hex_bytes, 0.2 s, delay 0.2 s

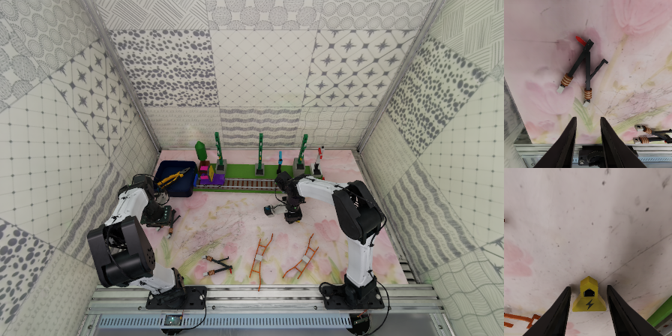R 166 862 443, 1 100 -1, -11 1 99, 51. L -350 791 375, 3 100 5, 100 -3 8, 33. Camera 878, 0 76 64, 100 0 0

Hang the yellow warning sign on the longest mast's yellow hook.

7FE7FA8017FE80880A6F4800800800800800800A4E
